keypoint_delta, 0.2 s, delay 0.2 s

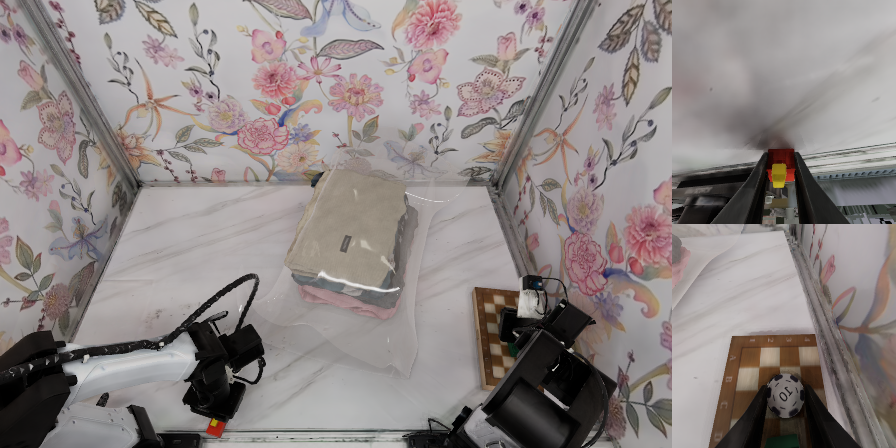R 404 826 408, 11 67 74, 99 0 -15, 41. L -242 856 204, -6 98 -20, 97 1 -26, 27. Camera 876, -1 77 64, 100 1 0

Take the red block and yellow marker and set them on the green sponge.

R499476500487500501511500497 L508466507495499505514500494
